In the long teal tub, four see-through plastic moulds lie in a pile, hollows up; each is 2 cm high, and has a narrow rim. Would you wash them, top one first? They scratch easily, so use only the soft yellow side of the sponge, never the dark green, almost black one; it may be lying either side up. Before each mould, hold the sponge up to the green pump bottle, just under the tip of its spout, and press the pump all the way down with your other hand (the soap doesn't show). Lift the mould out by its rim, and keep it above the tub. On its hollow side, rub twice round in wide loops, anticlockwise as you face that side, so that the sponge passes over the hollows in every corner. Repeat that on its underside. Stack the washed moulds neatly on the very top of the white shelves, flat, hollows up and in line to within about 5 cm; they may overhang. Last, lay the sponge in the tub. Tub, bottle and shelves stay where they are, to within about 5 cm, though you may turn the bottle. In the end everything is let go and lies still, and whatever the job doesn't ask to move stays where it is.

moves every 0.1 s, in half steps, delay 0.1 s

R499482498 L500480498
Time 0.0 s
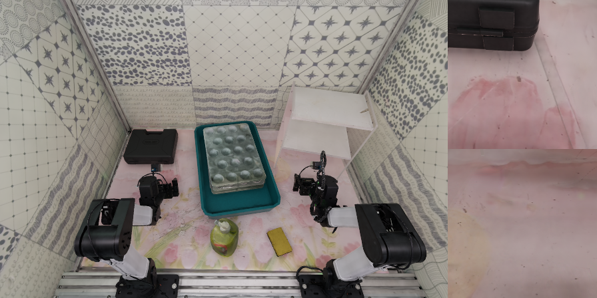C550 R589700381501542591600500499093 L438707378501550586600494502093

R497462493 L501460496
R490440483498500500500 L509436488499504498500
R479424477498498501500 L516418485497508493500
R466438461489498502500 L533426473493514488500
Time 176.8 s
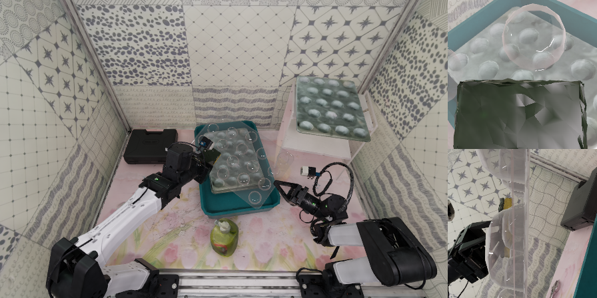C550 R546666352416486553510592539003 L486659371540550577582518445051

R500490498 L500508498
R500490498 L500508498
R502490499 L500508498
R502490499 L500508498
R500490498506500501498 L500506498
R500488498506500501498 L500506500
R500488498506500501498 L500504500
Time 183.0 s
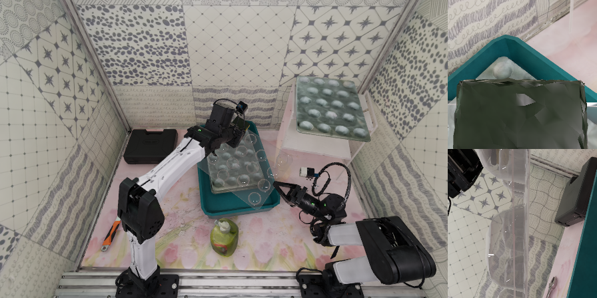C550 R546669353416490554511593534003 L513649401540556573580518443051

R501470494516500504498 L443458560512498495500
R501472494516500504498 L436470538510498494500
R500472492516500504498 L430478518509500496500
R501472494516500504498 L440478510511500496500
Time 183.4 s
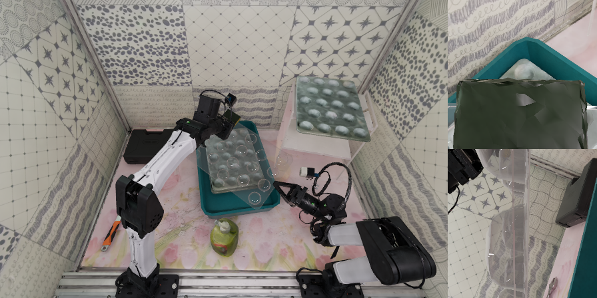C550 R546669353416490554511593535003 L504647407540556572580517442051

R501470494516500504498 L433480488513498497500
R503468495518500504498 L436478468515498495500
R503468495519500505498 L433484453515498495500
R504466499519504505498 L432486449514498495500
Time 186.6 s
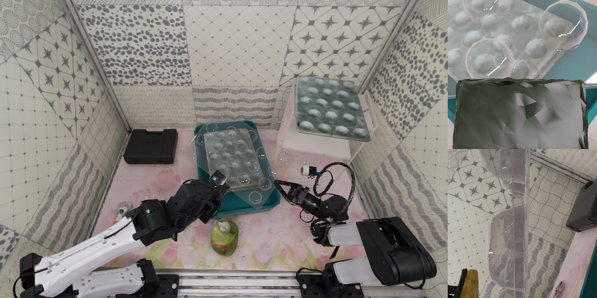C550 R546665352416484552509591541004 L493655335540559570575523438051

L479436477511486480500
L480436479511486478500
L481434483512486476500
L484434490512486476500
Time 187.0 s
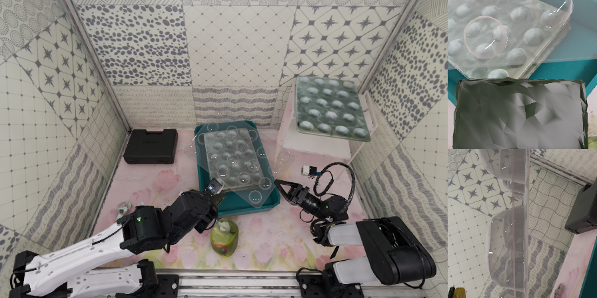C550 R546665352417484553509591541003 L491654329538559571575524439051

L487436495512486476500
L488438497510488476500
L489440495510488476500
L491438496510490474500
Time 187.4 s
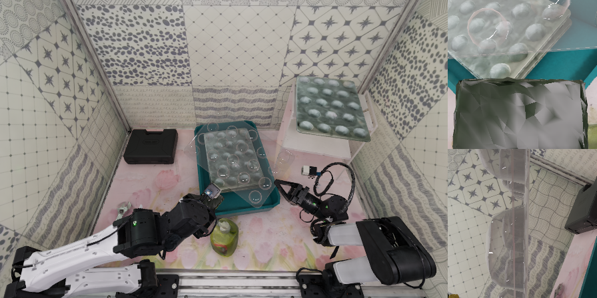C550 R546665352417484553509591541004 L489653325537559572576526440051

L493438496510490474500
R500500500520504486498 L493440504508488473500
R500500500541508473498 L496442509508488473500
R500500500573514451498 L497444512508490473500
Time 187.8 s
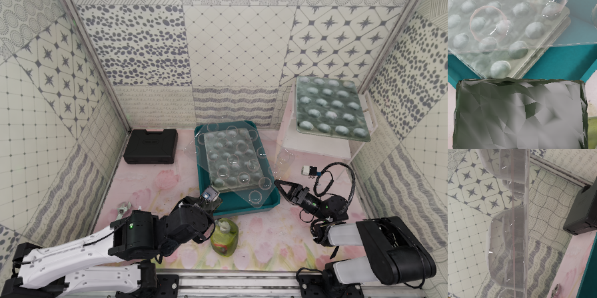C550 R546665352417484553512589545003 L488652323537559572576526440051

R499500498597520437498 L500446510508492473500
R499500498614522426498 L502446511508492473500
R499500498622524420498 L502446511508492475500
R500498500626526417497 L504450511507492477500
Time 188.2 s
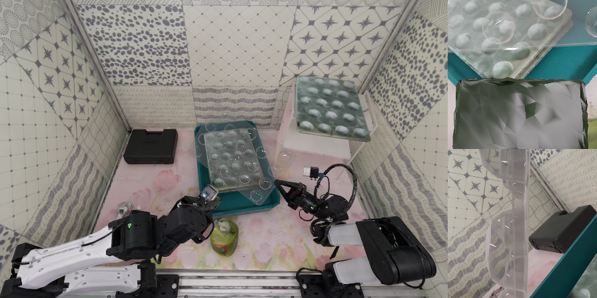C550 R546665352417484553538554575004 L487650323537557573577525441051

R498500500629526415497 L504462507507494481500
R500500500629526415497 L505482505505498489500
R500500500629526415497 L503494503
R500500500629526415497
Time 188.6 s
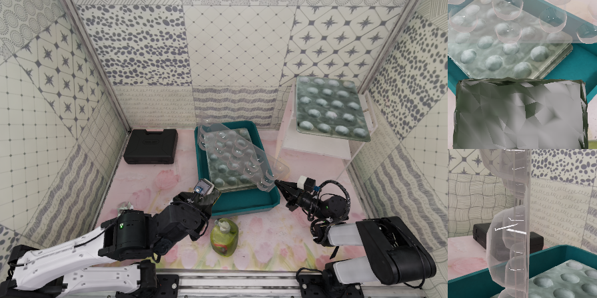C550 R546665352417484553556482581004 L488645324540551576581519445051

R498502500629526415497 L502506499
R498502500627526415497 L500508498
R498502500627526415497 L500508498
R500504500610524425497 L500508500
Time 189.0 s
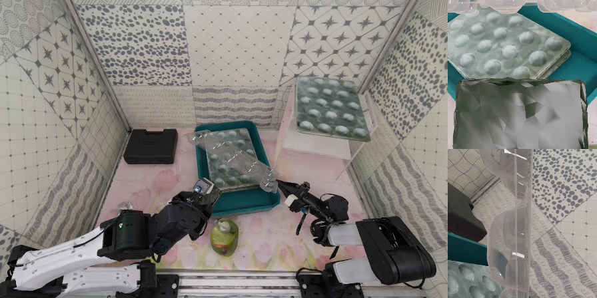C550 R546665352417484554542419541004 L488644325541550576581518445051

R500504500593520438497 L500508500
R500504500559512458498 L498508500
R500504500535508475497 L500508498
R498504500515504489497 L500506498
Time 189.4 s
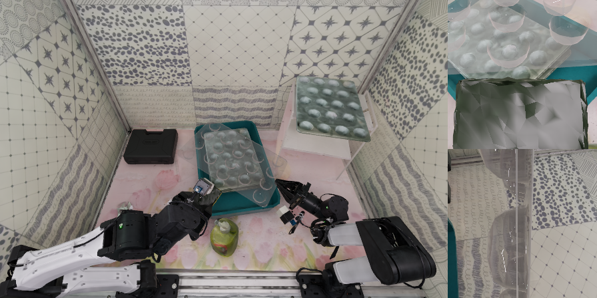C550 R546665353417484554517402497004 L488644325541550576581519444051

R498504500505500495497 L500504498
R500504500
hold
hold
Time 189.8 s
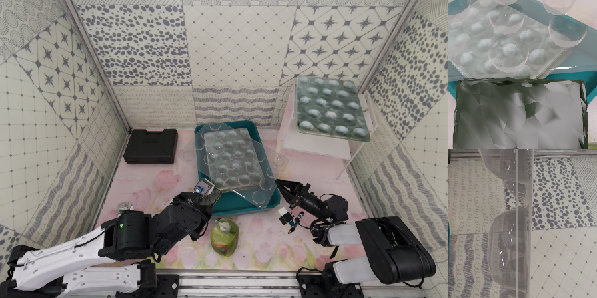C550 R546665353417484554513401491004 L488645325541551576581519444051

hold
R495484505 L499504498497508505500
R491464512498502500497 L497508497493518511500
R481442528500504500497 L492512498490526514500
R472440547494508499497 L488512497488530516500
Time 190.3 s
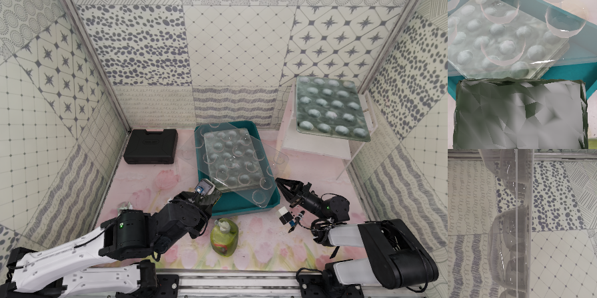C550 R546659352417479552514402484004 L487646325541553574578520441051

R471468563478512497497 L492510492488534516500
R470490573468518495497 L495508488489536514500
R470492573466520494497 L497504487491536512500
R468484575469522493497 L496500489491536510500
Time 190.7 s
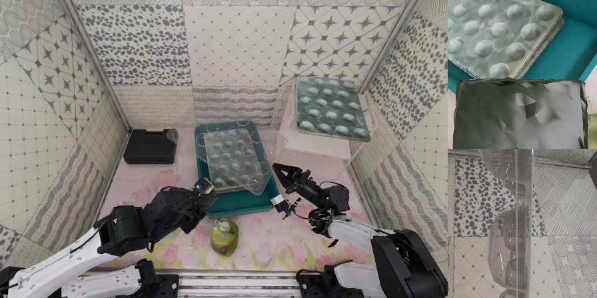C550 R541644356419471551517405473004 L484650326544562565570523432051

R473476570469526493497 L496496489492536508500
R476472566469530491497 L494496490492538506500
R481472561472532489497 L496496489492538506500
R499470555470538489497 L496500489490544506500
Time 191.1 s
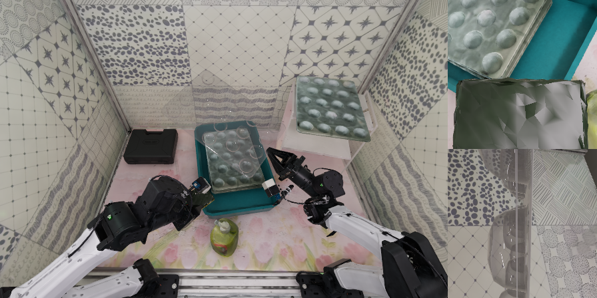C550 R535632363424468557517406470004 L481652327547567557560524423051

R515472549468544488497 L498502489490548508500
R522488538468540488497 L501502488490542506500
R542494530468542488497 L504504484491546504500
R557502528464544487497 L504504482491548502500
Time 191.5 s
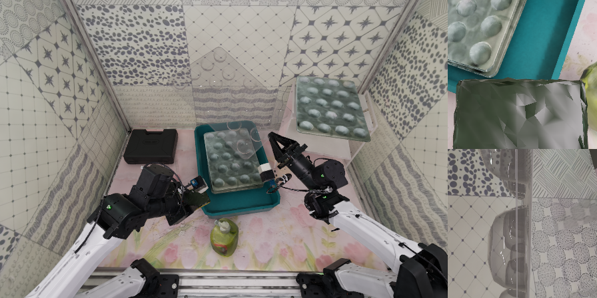C550 R536619366436467569514406468004 L478655329550574545546522414051

R554512525464538485497 L503500486492542500500
R565510520466540488497 L506498485492544500500
R576516518465542490497 L508500483492546500500
R568526516463536489497 L506500485492540498500
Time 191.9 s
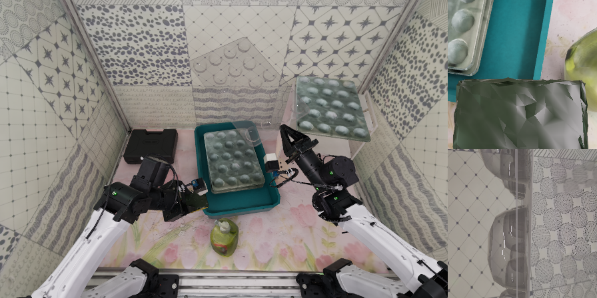C550 R545613367450470581509405470004 L477659329553579532530518406051

R578526516463540491497 L506504483492540498500
R586526518463542491497 L506502483492542498500
R572530515467534492497 L508498485493536496500
R579530514466538494497 L508500485491536496500
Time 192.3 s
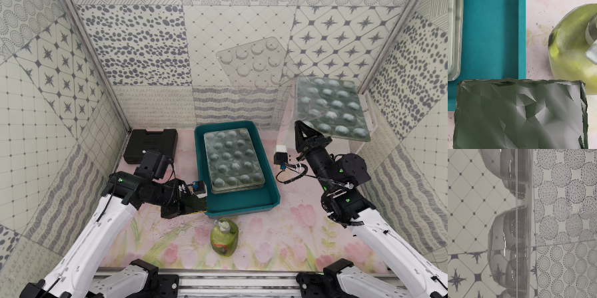C550 R556610369466474591505403474004 L476662329554582519513514402051

R581530515465540494497 L506504483489538495500
R565530511466532494497 L506498483491530494500
R575526512466536496497 L508502483491530494500
R582530511466540498497 L507502481489532493500
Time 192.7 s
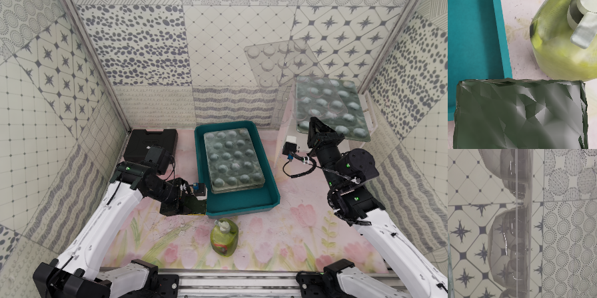C550 R567609372484479596501402479004 L476666329554584507497510401051

R566532507468532497497 L508498483489526493500
R572536509467536498497 L508504483487526493500
R575544512465538500497 L508506481487528493500
R583550515463542501497 L507512481485530492500
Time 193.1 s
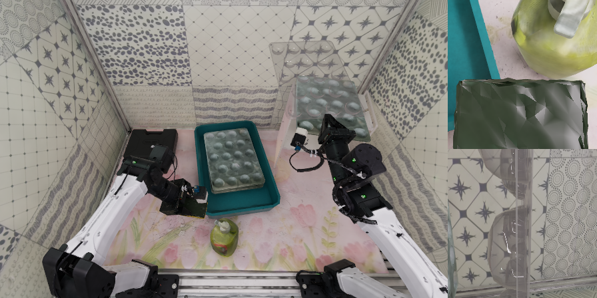C550 R577607373501483599500401483004 L476669329553585497484507401051

R583554513465542502497 L507516481485528492500
R568568508467536502497 L507520481488524491500
R555580503469528501497 L507524477488520491500
R535584498471518501497 L506518477487512493500
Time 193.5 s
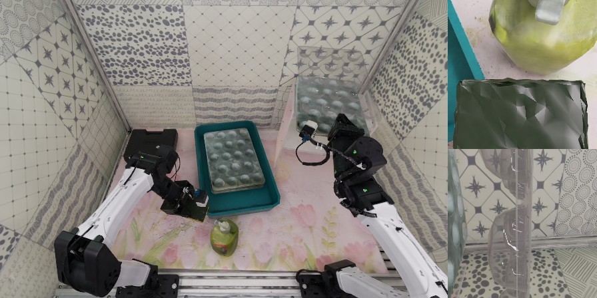C550 R588610376521489597499401489004 L476674329552585488471504404051

R521590499473510500497 L507508481487506493500
R509582496476504498497 L507496487492502492500
R506568493482502500497 L507494487492500492500
R506548491485500501497 L508494485490500491500
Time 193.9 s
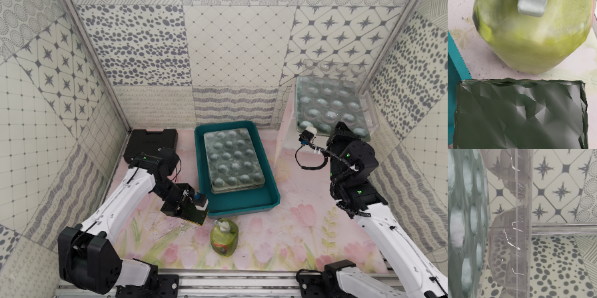C550 R591619376527495596499400495004 L476676328551585485467503406051

R507540489487500501497 L508494485490500491500
R505538489487500501497 L506494485489500493500
R504536491485500501497 L503498486491500496500
R502540492485500501497 L501498488492500498500
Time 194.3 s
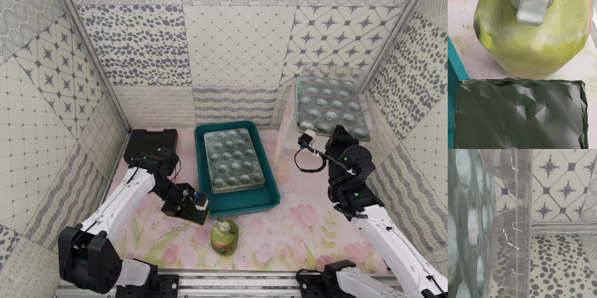C550 R592622376527494596499400495004 L477675327553583484467502406051

R502542492484500500497 L500500492
R502542492484500500497 L499500496
R502536492484500500497
R502528490484498500519
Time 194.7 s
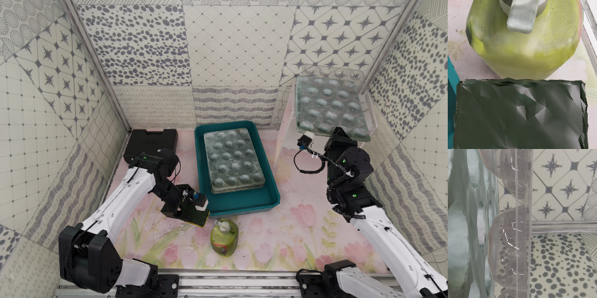C550 R592624376528494596499400494004 L477675326554582481467500406051

R502524490484498500519
R502522492482498500530
R501526494480498499516
R501528496480500499508
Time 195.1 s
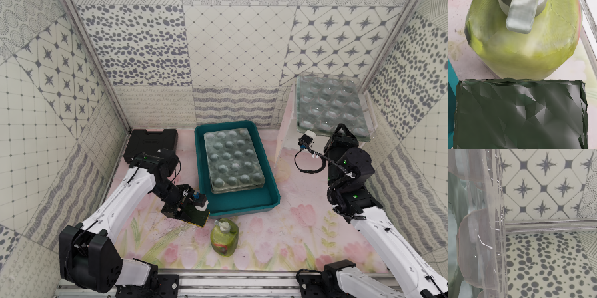C550 R592622376528492596500400492032 L477675326554582481467500406051

R501528496480500497500
R501528496480498497500
R501528496480498497500
R501528496478498497500
R501530496478500497500
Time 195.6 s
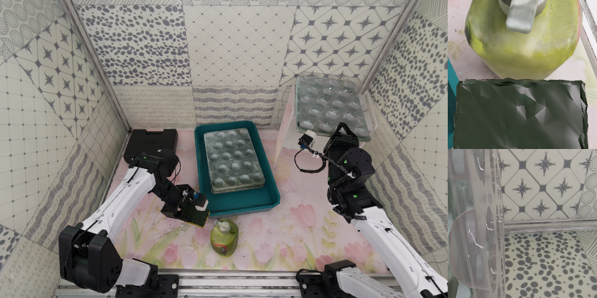C550 R592622376528492596500400492036 L477675326554582481467500406051

R501536496478500497500
R500546500476500496500
R497550503476498496500
R499544504480500497500
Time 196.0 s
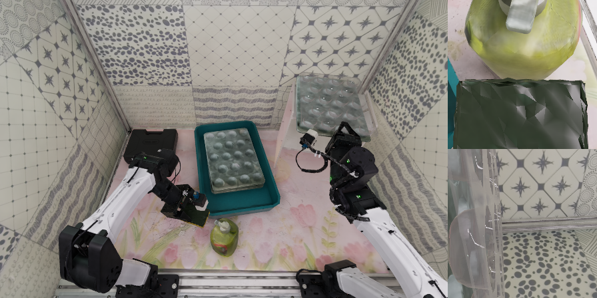C550 R592621375528494596500400493036 L477675326554582481467500406051

R499534504484500496500
R500524502488500497500
R500518502492500498500
R500512502
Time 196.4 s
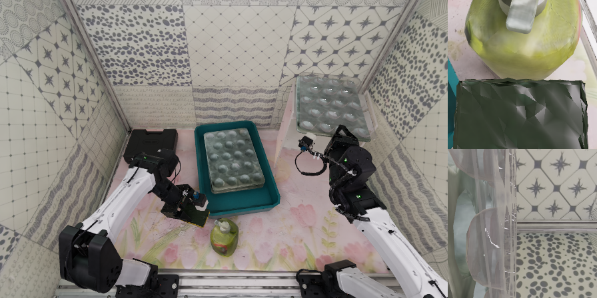C550 R592625375528499596499400499036 L477675326554582481467500406051

R500506502
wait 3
R500504500
R498506500
R497510495
R496512491
R494516482
R494518474
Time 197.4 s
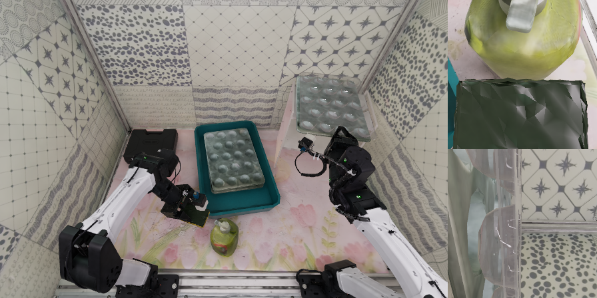C550 R592626374528500596499400501036 L477675326554582481467500406051

R489520467
R488518462
R485518449
R486522439
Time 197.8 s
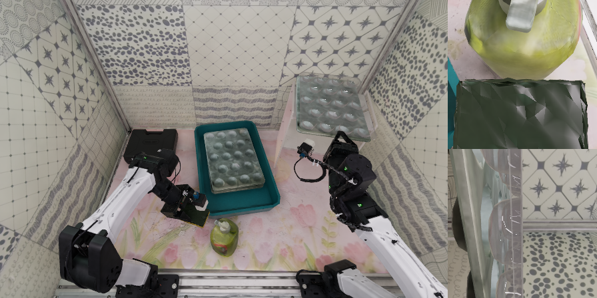C550 R590626369527499596500400499036 L477675326554582481467500406051

R468530435493494496500
R455536438489488495500
R454540452487488493500
R447550463485484492500
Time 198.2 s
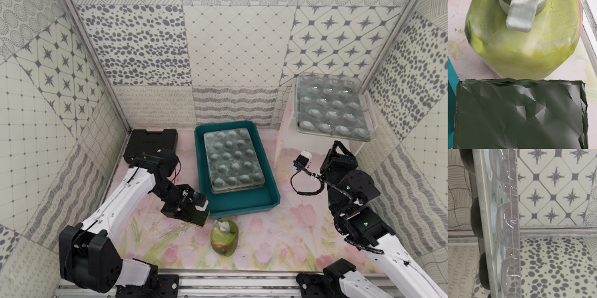C550 R583626359520498598501400498036 L477675326554582481467500406051

R442558468484478490500
R445554473486478490500
R439554473485474492500
R435554472487472493500
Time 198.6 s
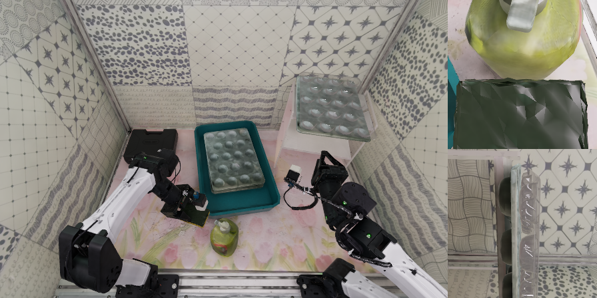C550 R574631353506502600499400502036 L477675326554582481467500406051

R440550474487474493500
R439552471487472493470
R434552468489468493470
R437550471489470493486
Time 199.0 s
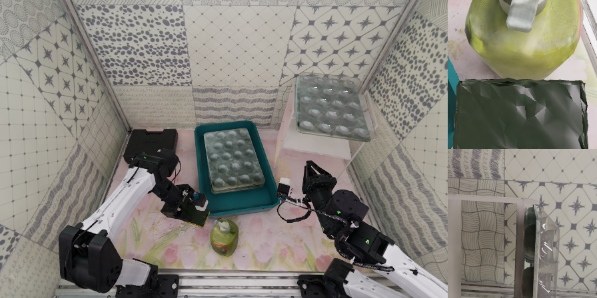C550 R564636349491506599496400506012 L477675326554582481467500406051

R434552468489468493500
R431550463489466493500
R433548464489468493500
R431550461489468493500
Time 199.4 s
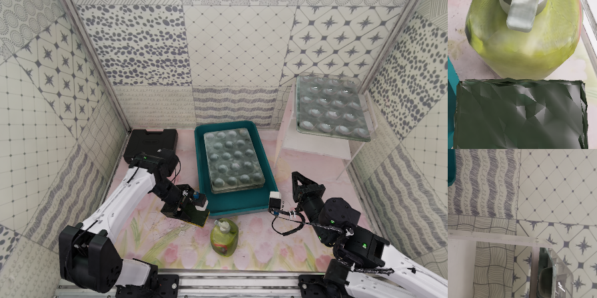C550 R554641343475510596493401509003 L477675326554582481467500406051

R430550459489466493500
R428554458487466493500
R427556454487466493500
R425554452487466493500
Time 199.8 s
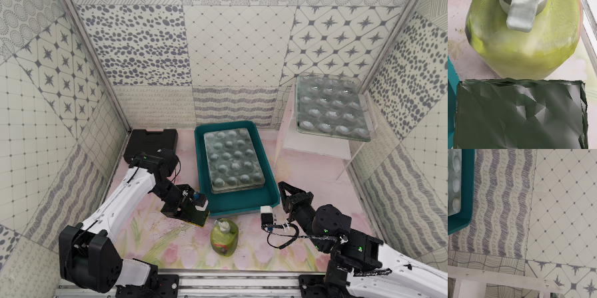C550 R544645338461514591490401511003 L477675326554582481467500406051

R426554450489466493500
R428552448489468493500
R427548446489466495500
R427542444490466498500
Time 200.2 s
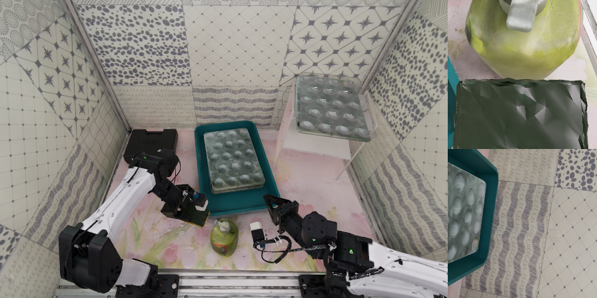C550 R532652330445522581483403515003 L477675326554582481467500406051

R431538445490468500500
R439534446492470500500
R447528453491474502500
R458524459493478503500
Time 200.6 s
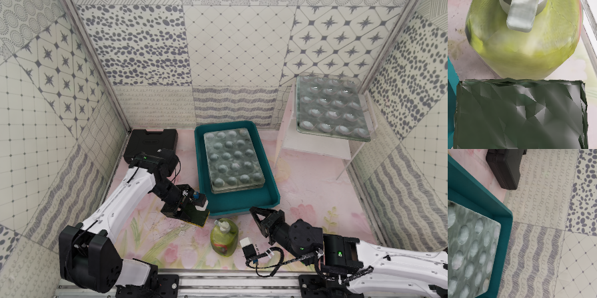C550 R522658322434528570477404517003 L477675326554582481467500406051

R465520465495482503500
R470518468495484503500
R475518474496486501500
R479516477496488501500
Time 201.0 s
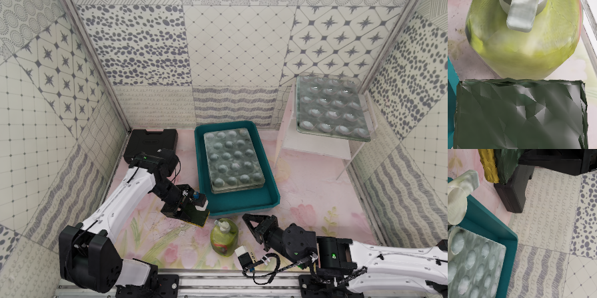C550 R517660318429530564476405517003 L477675326554582481467500406051

R481516477496488501500
R481516477498488501500
R481516477498490501500
R484514480498490500500
